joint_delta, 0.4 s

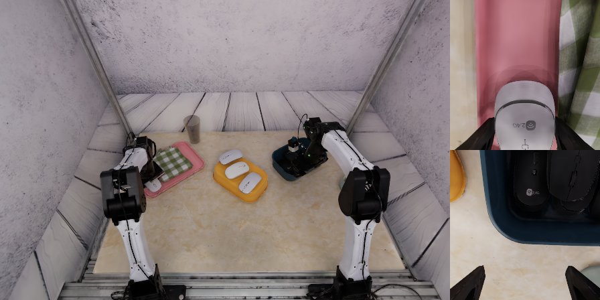R joints 6 122 112 -76 -3 -27, 431 -258 116, 8 4 -100, 53 -85 1, 85. L joints 11 124 95 -52 -6 -34, 436 401 27, 13 12 -98, 70 -71 0, 61. Camera -131 65 885, 66 1 -75, 0 -100 -1

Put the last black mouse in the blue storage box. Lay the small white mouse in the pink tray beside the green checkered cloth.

R503467489479524505501 L500500500500500500459
